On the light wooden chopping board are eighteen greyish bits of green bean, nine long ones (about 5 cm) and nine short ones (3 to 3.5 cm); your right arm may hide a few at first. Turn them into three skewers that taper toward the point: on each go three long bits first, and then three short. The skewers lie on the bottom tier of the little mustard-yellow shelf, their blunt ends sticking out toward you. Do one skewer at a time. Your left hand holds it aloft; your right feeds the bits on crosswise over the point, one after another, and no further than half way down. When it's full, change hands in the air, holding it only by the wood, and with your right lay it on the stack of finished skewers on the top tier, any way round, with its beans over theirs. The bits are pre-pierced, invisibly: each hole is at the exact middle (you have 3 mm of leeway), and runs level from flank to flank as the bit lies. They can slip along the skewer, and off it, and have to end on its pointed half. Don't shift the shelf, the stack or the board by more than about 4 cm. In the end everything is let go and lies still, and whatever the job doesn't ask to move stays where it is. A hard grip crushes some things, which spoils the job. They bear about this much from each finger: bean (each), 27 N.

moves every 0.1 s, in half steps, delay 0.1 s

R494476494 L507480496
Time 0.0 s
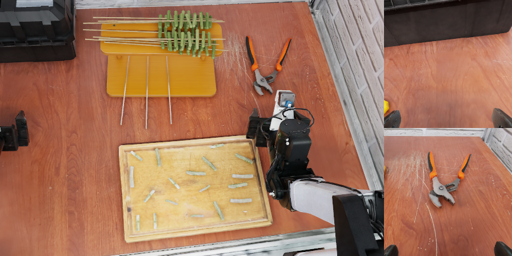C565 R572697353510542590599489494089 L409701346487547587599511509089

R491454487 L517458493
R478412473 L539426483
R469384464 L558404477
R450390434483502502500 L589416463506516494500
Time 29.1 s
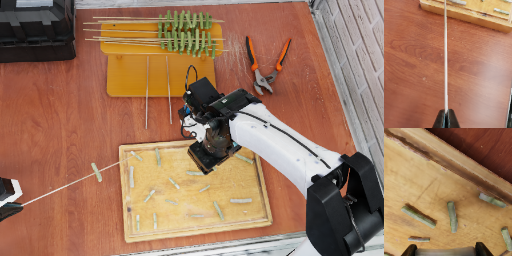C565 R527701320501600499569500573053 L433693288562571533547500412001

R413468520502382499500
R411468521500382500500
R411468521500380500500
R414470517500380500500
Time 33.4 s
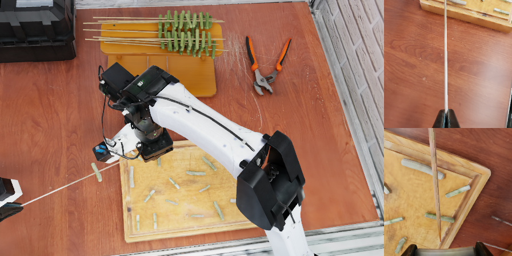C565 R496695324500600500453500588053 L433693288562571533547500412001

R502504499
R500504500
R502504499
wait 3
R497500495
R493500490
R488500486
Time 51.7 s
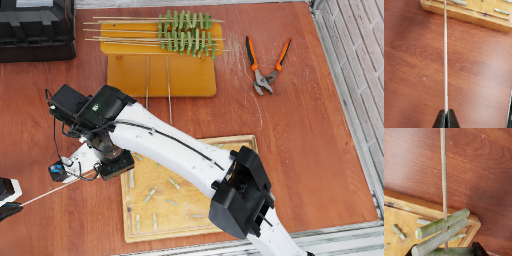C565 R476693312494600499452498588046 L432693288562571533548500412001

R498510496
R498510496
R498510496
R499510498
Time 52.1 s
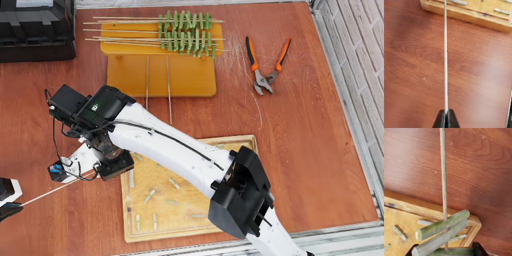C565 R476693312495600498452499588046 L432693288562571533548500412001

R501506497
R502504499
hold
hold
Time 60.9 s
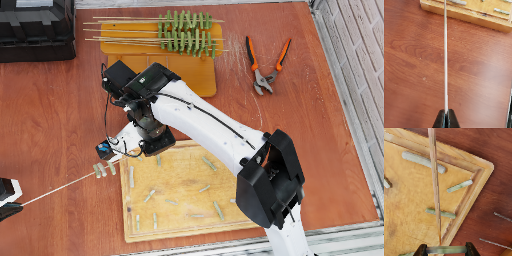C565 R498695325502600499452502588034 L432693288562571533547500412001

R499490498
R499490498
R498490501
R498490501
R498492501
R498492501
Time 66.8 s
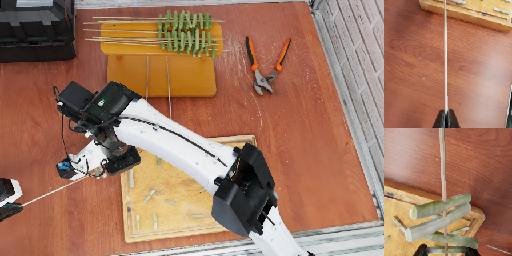C565 R480694314497600498453501588034 L433693288562571533547499412001

R496500500499498503518
R496498500499498503512 L496502500
R496494500 L491510496495500507499
R496490502 L488514495494500510499
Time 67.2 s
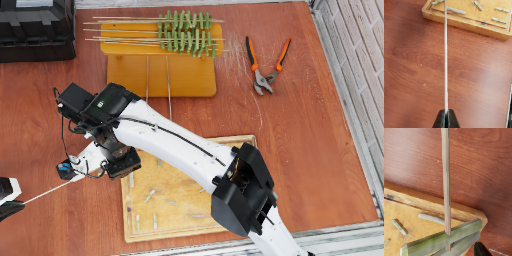C565 R480695313497600497452502588052 L434691289565567535548499412001

R499490503 L490514494494500510499
R504480507 L490514494494500510499
R508470511 L490512494496500509499
R516446516 L492510498497500506499
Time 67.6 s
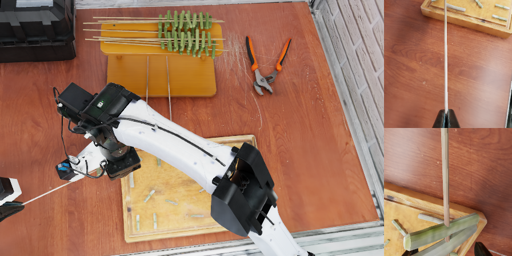C565 R479694314496600497452501588052 L433692288564569534548499412001

R525432521 L495506498
R534436484500526496500 L497504499
R547452449498550488500
R561476407496574484500
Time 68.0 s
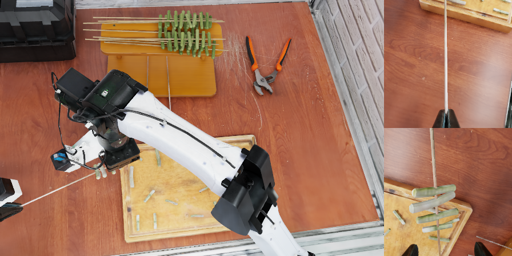C565 R482687311497600497461502592052 L432693288562571533547499412001

R556468390502588487500
R548508396509570495500
R535554417513550502500
R526590443512532505500
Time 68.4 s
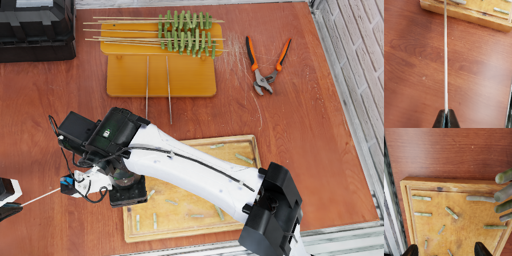C565 R491689292505600495485506599052 L432693288562571533547499412001

R507596462512522509500
R489568481515516515500
R482540492514512517500
R479512503514510517500
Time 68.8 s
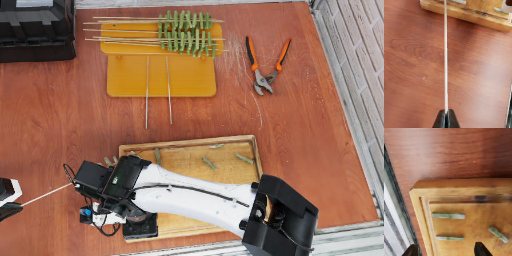C565 R495706283508600495491506599052 L432693288562571533547499412001

R483498507513508516500
R490490510511506512500
R494484510509506509500
R497482511508504507500
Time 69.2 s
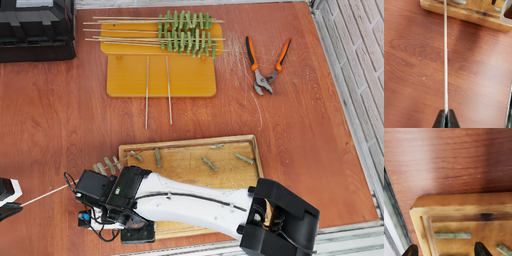C565 R493709283503600497493504600052 L432693288562571533547499412001

R500482512507504505500
R501482511507504505500
R501482511507504505500
R503484510506504503500
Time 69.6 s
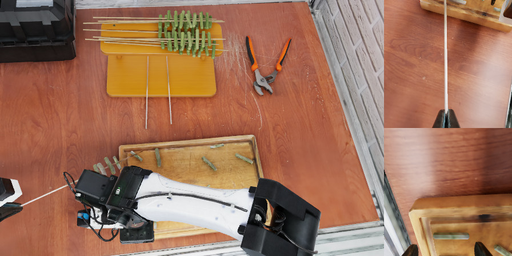C565 R492707284501600498493502600052 L432693288562571533547499412001

R502490508505504502500
R503498505
R504502503
hold
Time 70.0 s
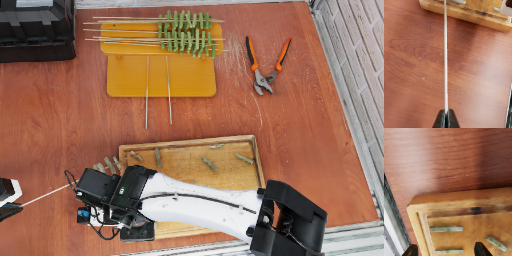C565 R492706284501600500495500600052 L432693288562571533547499412001

hold
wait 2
R497514499500498500500
R496526500500496500500
R496534500
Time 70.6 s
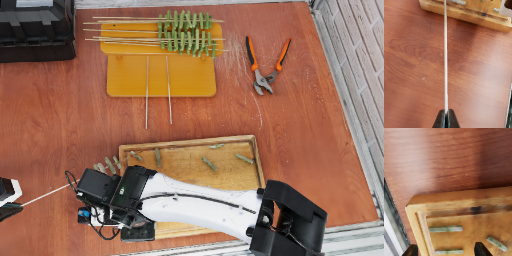C565 R493707284501600501495499600052 L432693288562571533547499412001

R494538501
R493534499
R496532500
R497528499498496496500
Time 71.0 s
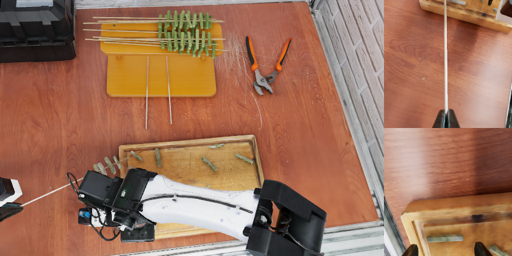C565 R492709285499600501495499600052 L433693288562571533547499412001

R501524497497496495500
R501522497497496495500
R501520497497496495500
R501520497497496495500
R501520497497496495500
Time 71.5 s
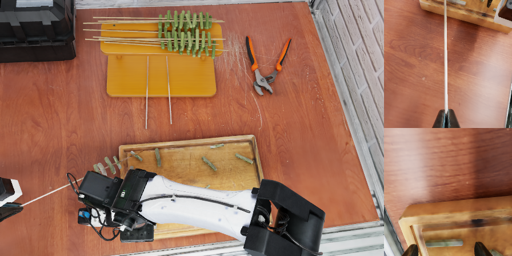C565 R492710285499600501495499600052 L433693288562571533547499412001

R501516497498496496500
R499506498
hold
hold
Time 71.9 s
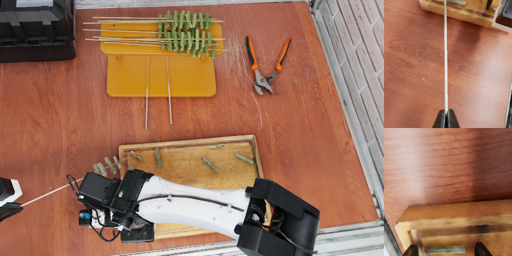C565 R492712285501600501494499600052 L433693288562571533547499412001

R497504499500498500495
R497504499500498500495
R497504499500498500494
R499504498500498500494
R499504498500500500494
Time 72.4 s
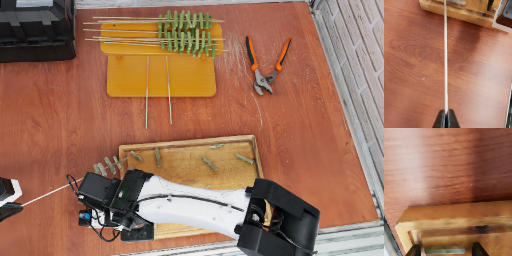C565 R492712285501600501493499600044 L433693288562571533547499412001

R499502498500500500494
R502504499499500498494
R502504499499500498494
R502502499499500498494
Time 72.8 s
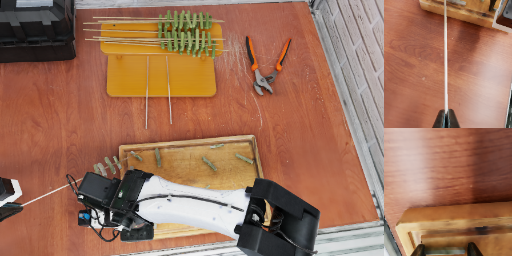C565 R492712285500600501493499600036 L433693288562571533547499412001

R502502499499500498494
hold
hold
hold
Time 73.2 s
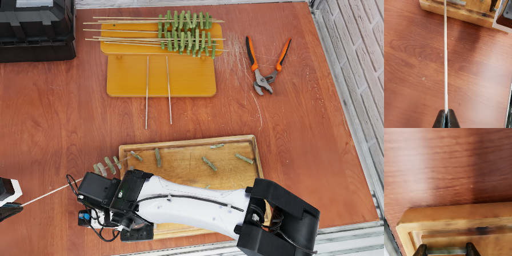C565 R492712285500600500493500600034 L433693288562571533547499412001

R502482499499500498507
R502462499
R505432513500498500500
R505406527500494500500
R517390561500486500500
R528382589500480500500
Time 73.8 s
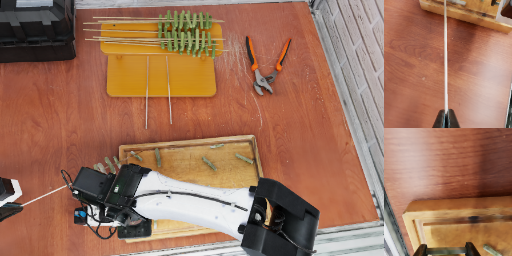C565 R490704288501600500490500599034 L433693288562571533547499412001

R541384610500474500500
R547390611498468496500
R550436609496458493500
R550482609495452491500
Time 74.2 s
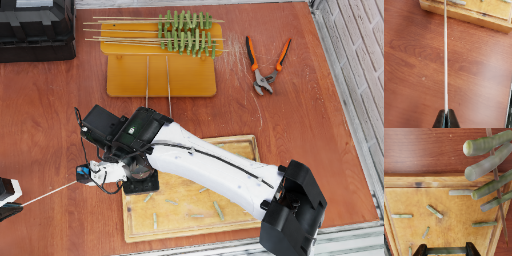C565 R493687312496600503478496597035 L433693288562571533547499412001

R551526593493450488500
R540540581495452491500
R515528549498458496500
R496512527501466502500
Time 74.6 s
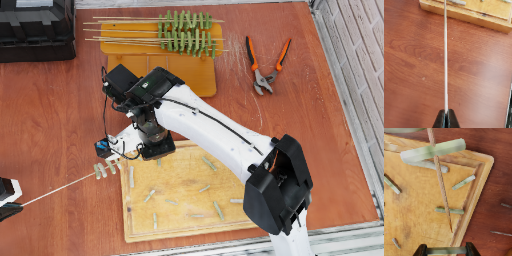C565 R500695324503600498462503592035 L433693288562571533547499412001

R482494510503476505500
R480486502503486505500
R486484499503492505500
R489484497502496504500
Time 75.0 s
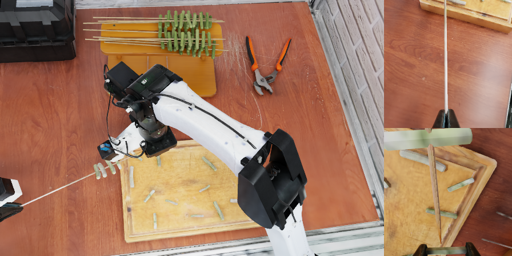C565 R498696325502600499453502588034 L433693288562571533547499412001

R495486498
R495486498
R495486498
R495486498
R497486499
R499490498
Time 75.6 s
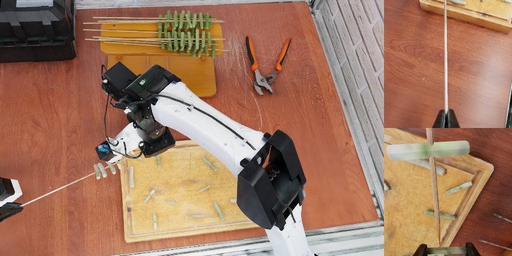C565 R497695325501600500453501588034 L433693288562571533547499412001

R501492497
R503494496
R503494496
R503494496
R501496497
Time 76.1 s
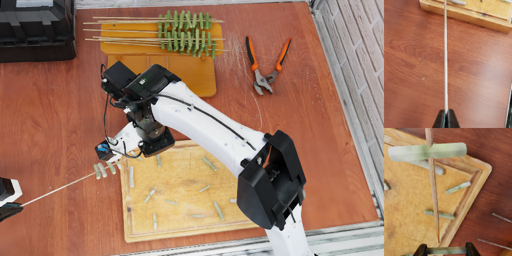C565 R498695325501600499453501588034 L433693288562571533547499412001

R501496497
R499496498
R499496498
R499496498
R500496500
R500496500
R500496500
R500496500
R500496500
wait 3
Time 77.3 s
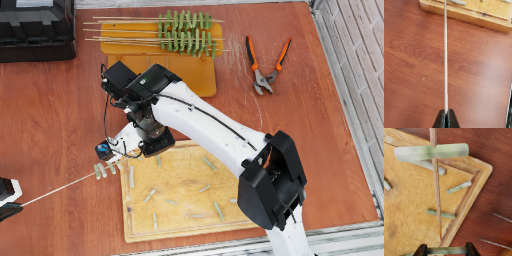C565 R497694324501600500452501588034 L433693288562571533547499412001

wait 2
R497500495
R493500492
R491500487
R488500486
R489500488
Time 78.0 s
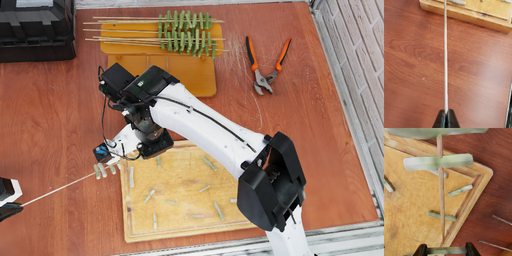C565 R496694323501600500451501587034 L433693288562571533547499412001

R491500487
R492502489
R491500487
R484500488
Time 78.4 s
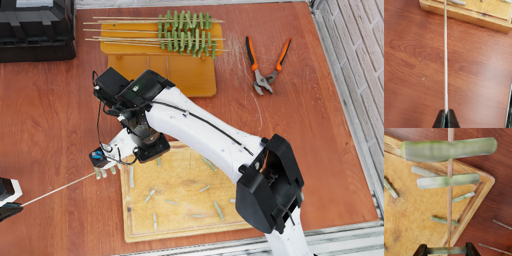C565 R495694321501600500451501587034 L433693288562571533547499412001

R474500485499504503500
R454500477
R435500472496502509500
R420504466495500512500
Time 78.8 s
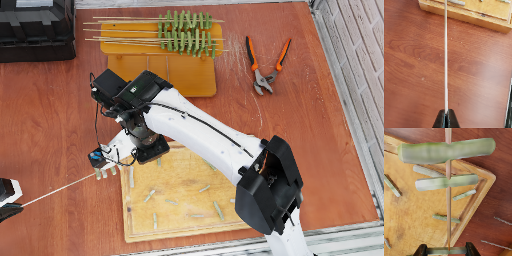C565 R491691319500600502451498587034 L433693288563571533547499412001

R423518462491500509500
R451528477490504503500
R471532488490506499500
R486530496494506497500
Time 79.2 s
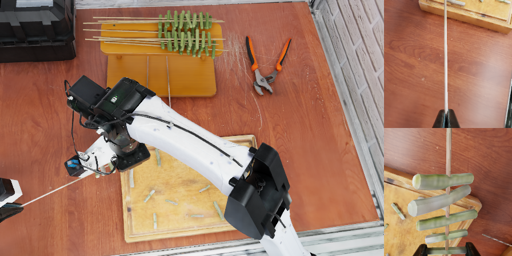C565 R483690315495600500450497586034 L433693288563571533547499412001

R492530498495506496500
R495530498495506496500
R496530500495506496500
R496530500495504496500
